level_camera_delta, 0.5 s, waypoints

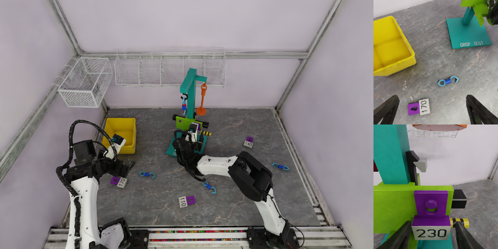R 52 719 543, 33 11 94, 94 0 -33, 58. L -263 679 366, 30 72 63, 91 -1 -42, 93. Camera 877, 1 77 63, 100 -1 0

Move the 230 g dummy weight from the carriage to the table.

R498497504501498501501 L500500500500500500500
